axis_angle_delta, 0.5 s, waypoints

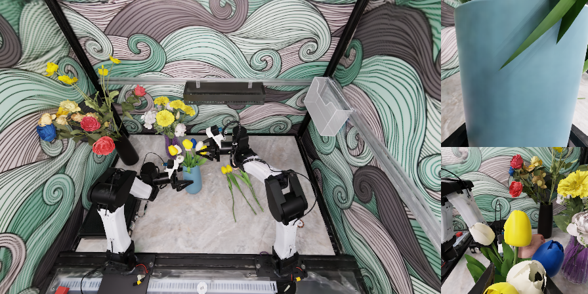R 381 34 285, -5 100 -1, 99 4 -11, 41. L 357 88 127, 22 -98 -2, -98 -22 2, 87. Camera -128 -65 886, 66 1 -75, 1 -100 0

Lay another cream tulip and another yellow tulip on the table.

right position: 0.0 -0.2 5.5; rotation: -0.87 -0.36 0.33 1.1; gripper: 3.5
left position: 0.0 0.0 0.0; rotation: 0.16 -0.86 -0.48 0.1; gripper: 7.0
